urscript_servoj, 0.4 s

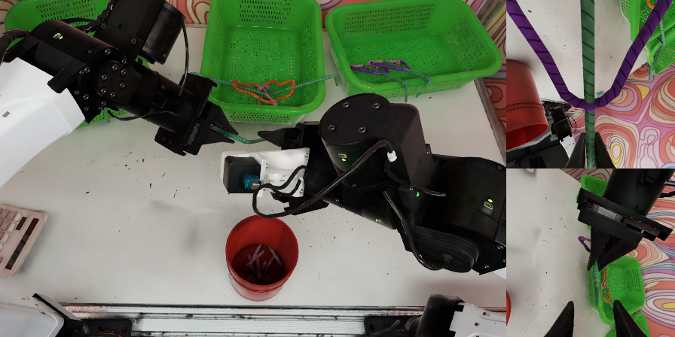R joints 58 66 67 -34 10 -48, 216 -18 286, 59 60 -54, 73 -9 68, 37. L joints -32 89 88 -59 32 -93, 269 35 241, 8 -67 -74, 79 -42 45, 7. Camera -16 15 690, 45 -3 -89, -1 -100 3
servoj([1.0168, 1.1572, 1.1651, -0.6009, 0.1791, -0.8335]) # right
rq_move(150) # right
servoj([-0.5499, 1.5620, 1.5278, -1.0365, 0.5642, -1.6234]) # left
rq_move(236) # left

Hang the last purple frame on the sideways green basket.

servoj([1.0040, 1.2373, 1.1690, -0.5136, 0.1839, -0.8333]) # right
rq_move(149) # right
rq_move(243) # left
